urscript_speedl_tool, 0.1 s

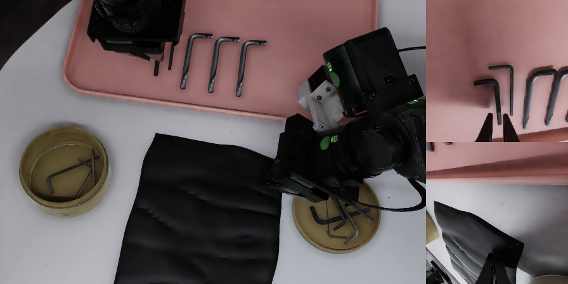R 84 684 288, -58 81 10, 80 59 -15, 0. L -56 673 452, 16 98 8, 98 -15 -13, 10. Camera 701, 2 90 44, 100 -3 0

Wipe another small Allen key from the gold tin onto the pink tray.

speedl(in_tool([-0.002, -0.005, 0.003, 0.00, 0.00, 0.00]), a=5) # right
rq_move(255) # right
speedl(in_tool([-0.002, 0.010, -0.074, 0.01, -0.03, 0.00]), a=5) # left
rq_move(228) # left
